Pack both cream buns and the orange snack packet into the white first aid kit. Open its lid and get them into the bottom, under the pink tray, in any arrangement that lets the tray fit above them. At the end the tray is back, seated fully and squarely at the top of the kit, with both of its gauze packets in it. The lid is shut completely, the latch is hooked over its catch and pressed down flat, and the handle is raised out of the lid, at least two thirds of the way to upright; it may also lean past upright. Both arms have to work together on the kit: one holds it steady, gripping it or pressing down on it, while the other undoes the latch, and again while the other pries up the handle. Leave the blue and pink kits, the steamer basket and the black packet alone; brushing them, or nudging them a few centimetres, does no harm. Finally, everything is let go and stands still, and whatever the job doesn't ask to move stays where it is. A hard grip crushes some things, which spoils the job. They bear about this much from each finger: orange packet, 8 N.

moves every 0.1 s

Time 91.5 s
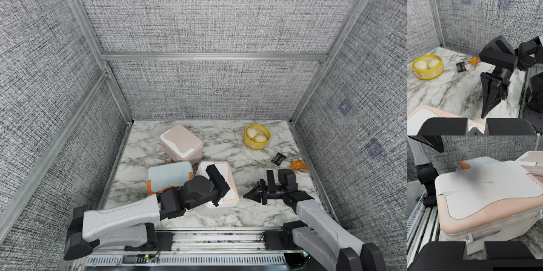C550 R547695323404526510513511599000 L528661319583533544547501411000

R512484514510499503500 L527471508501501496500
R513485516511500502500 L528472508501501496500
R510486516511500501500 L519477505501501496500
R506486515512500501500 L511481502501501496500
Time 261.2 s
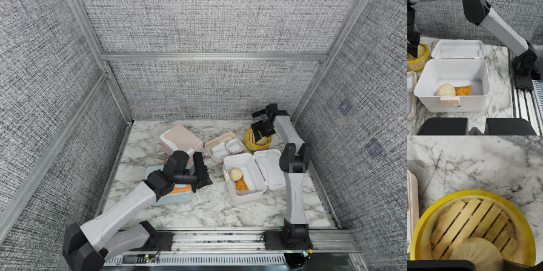C550 R589709418481592535590502544069 L511669328589543516518499402000

R497461516515501501500
R498447512518501502500
R495432497516502501500
R490423488514503501500
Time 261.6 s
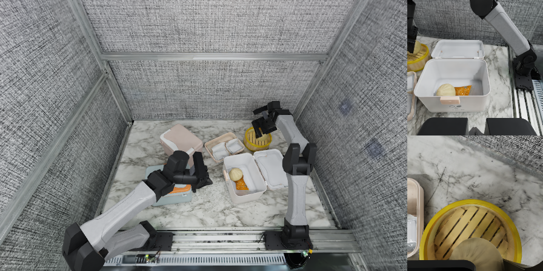C550 R588699419482587545590496544069 L511669328589543516518499402000

R485433479509504501500
R482450473504505502500
R482466468499506502500
R488479477498506501500
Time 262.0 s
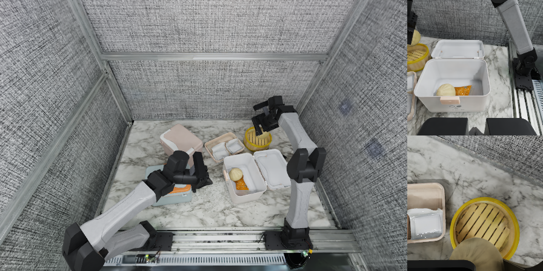C550 R583685409483587547591495542069 L511669328589543516518499402000

R488480476499506501500
R487478472499506501500
R484474465499506501500
R486474476501506502500
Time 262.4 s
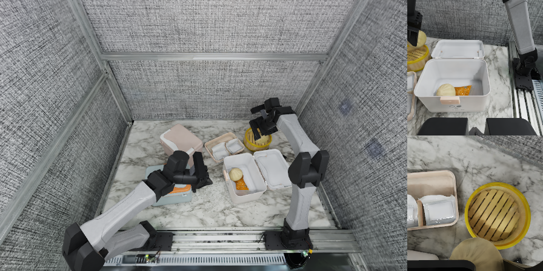C550 R578682399486590542592496540069 L511669328589543516518499402000

R486476475501506502500
R486480471500507501500
R483483464498507501500
R486483475500506502500
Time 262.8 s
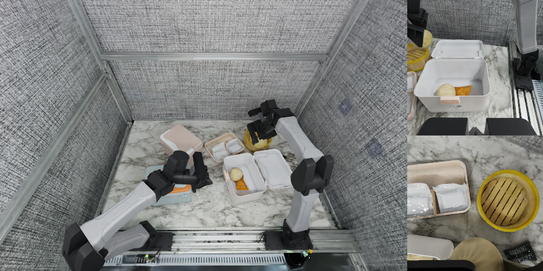C550 R573679389488592538593497537069 L511669328589543516518499402000

R486481475501506502500
R486482471500506502500
R483482464498506501500
R485483474500505502500
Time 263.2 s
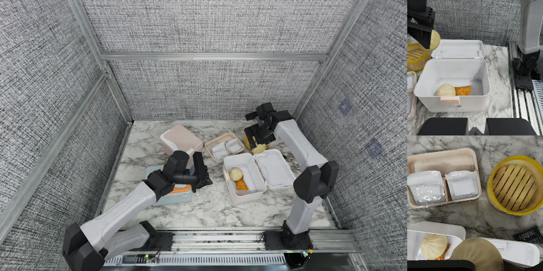C550 R568675378490593535593497536069 L511669328589543516518499402000

R486483475501506502500
R486485471500507502500
R483485464499507502500
R486485474501506503500
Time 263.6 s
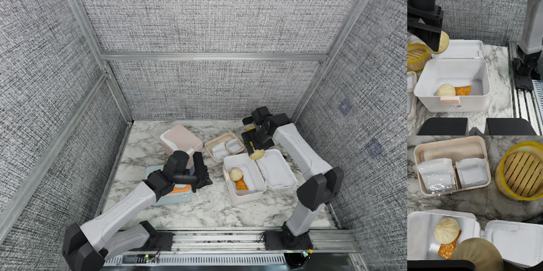C550 R563673367491594532594497534069 L511669328589543516518499402000

R487486474501507503500
R487489470499507503500
R483490463498507502500
R486490474500507503500
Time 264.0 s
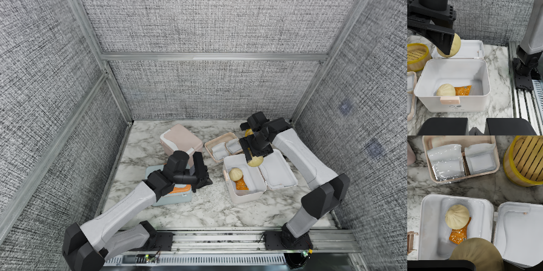C550 R559671356493596528595498531069 L511669328589543516518499402000

R486495474500508503500
R487501471498508502500
R484504464497508502500
R487501474498507503500
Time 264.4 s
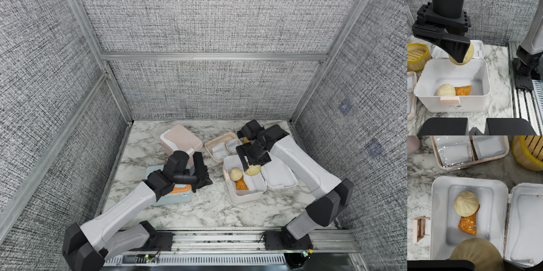C550 R555673346494597524596498529069 L511669328589543516518499402000

R490511482500508503500
R492523488500507503500
R493525489500506502500
R495529494500505502500
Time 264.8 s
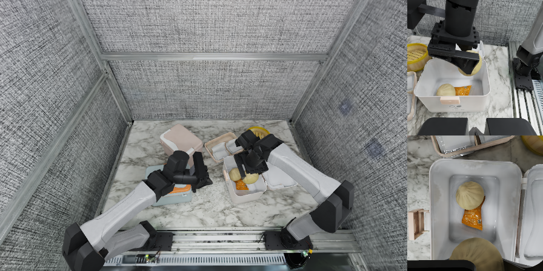C550 R553681340496597522597498525069 L511669328589543516518499402000

R496530499502504503500
R498527500502504503500
R498529500501503502500
R497529501502502502500
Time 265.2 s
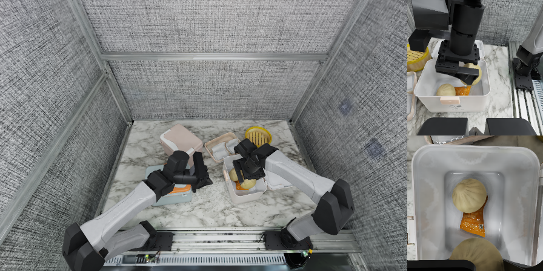C550 R553694340496597523597499524069 L511669328589543516518499402000

R497527501502502502500
R497524500501502502500
R497520502501502502500
R496517502501502502500
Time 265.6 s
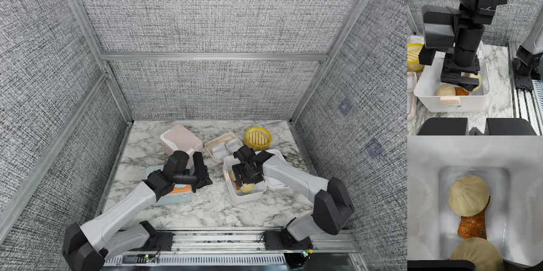C550 R553702339495597524597499524069 L511669328589543516518499402000

R496515502500502502500
R496513502
R496512502
R496512502
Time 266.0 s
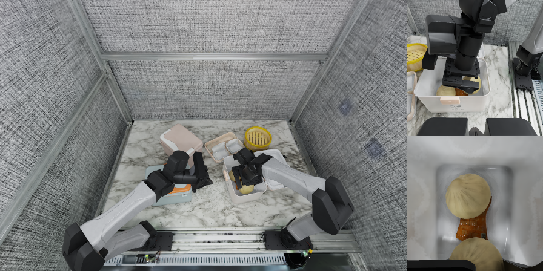C550 R553706339495597524597499524069 L511669328589543516518499402000

R497512502
R496511502
R496511502
R496508502
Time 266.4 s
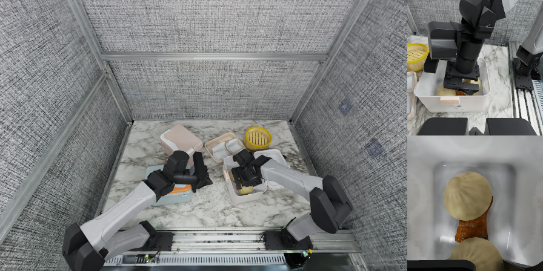C550 R553709339495597524597499524069 L511669328589543516518499402000

R496506502
R496503502
R496503503
R496503503
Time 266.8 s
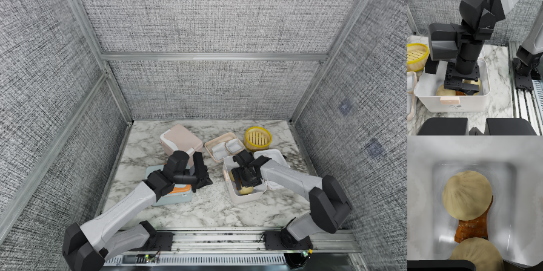C550 R553710339495597524597499524069 L511669328589543516518499402000

R496503503
R497502502
R497500501
R497499501
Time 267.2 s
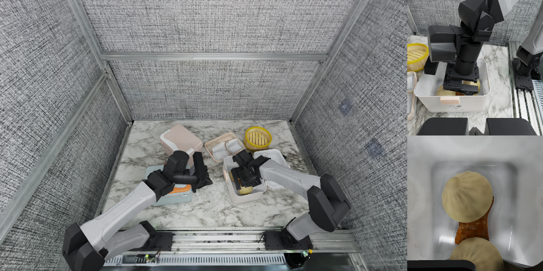C550 R553711339495597524597499522069 L511669328589543516518499402000

R497499501
R498499501
R499499501
R499499501
R499499501
R498499501
hold
R499499501
R499498501
R499498501
R499498501
R499499501
R499499501
R500499501
R500499501
R499499501
R499499501
R499499501501500500514
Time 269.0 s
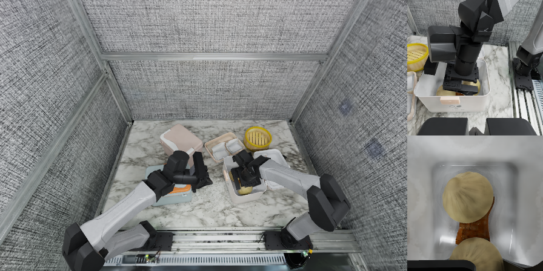C550 R553711339495597524598500522070 L511669328589543516518499402000

R500499501501500500505
hold
hold
hold
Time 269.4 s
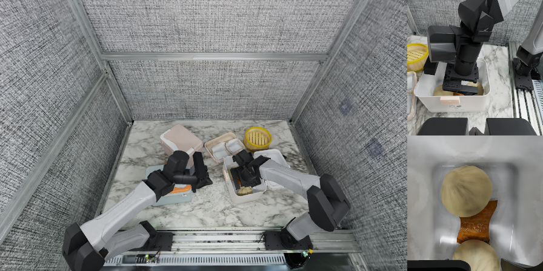C550 R553711340495597524598500522073 L511669328589543516518499402000

hold
hold
hold
R500485500
R500472500
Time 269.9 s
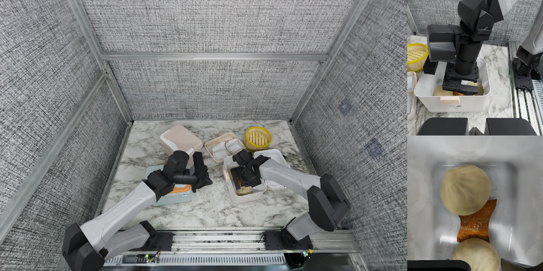C550 R553709339496597523598499522073 L511669328589543516518499402000

R499460502
R498456503502500502500
R498470502
R499486501
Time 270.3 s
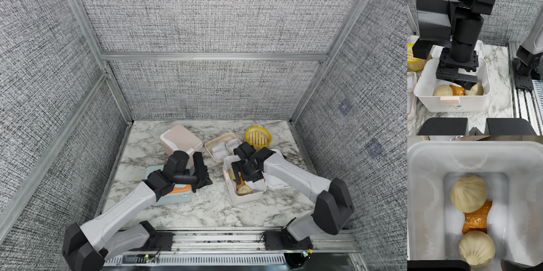C550 R552697341494597525598500522073 L511669328589543516518499402000

R501497498
R502499496
R502499497
R502499497
